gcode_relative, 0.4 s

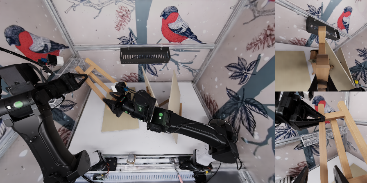R 219 192 437, 47 88 2, 88 -47 -12, 44. L 283 300 502, 82 -50 -28, -28 -78 56, 13. Camera -50 62 797, 64 0 -77, -1 -100 -1

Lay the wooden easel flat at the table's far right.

T1 G91 G1 X0.3 Y0.3 Z0.0 A0.0 B0.0 C0.0 S43.9
T2 G91 G1 X-0.2 Y-0.3 Z0.6 A0.0 B-0.1 C-0.4 S0.0
